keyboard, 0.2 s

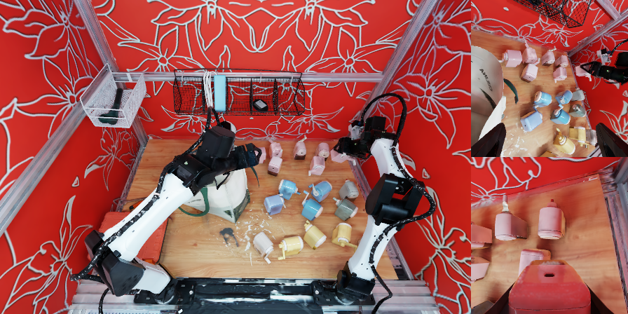R 477 706 656, -15 80 58, 97 24 -9, 55. L 38 527 463, 57 51 65, 78 -59 -22, 91. Camera 880, 0 76 65, 100 0 0

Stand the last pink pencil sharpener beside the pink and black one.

R> d14 f18 w15 k1 q2 l4 x40 L> a19 f1 s1 k1 e1 j5
